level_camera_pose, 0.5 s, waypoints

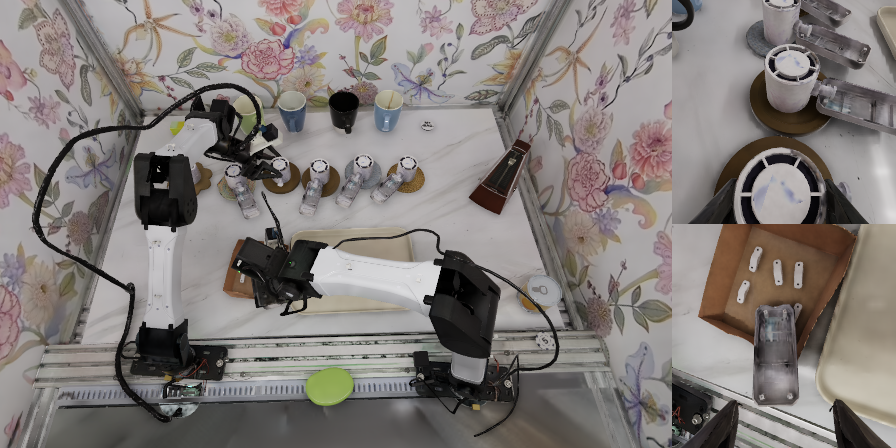R -123 773 287, -28 93 23, 94 21 27, 65. L -156 820 654, 81 58 2, 7 -6 -100, 53. Camera 878, 0 87 50, 100 0 0
R469693322472593523594521527065 L461705414581558502507494400053

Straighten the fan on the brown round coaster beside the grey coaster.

R468696319470594518592524530065 L461705414581558502507494400043
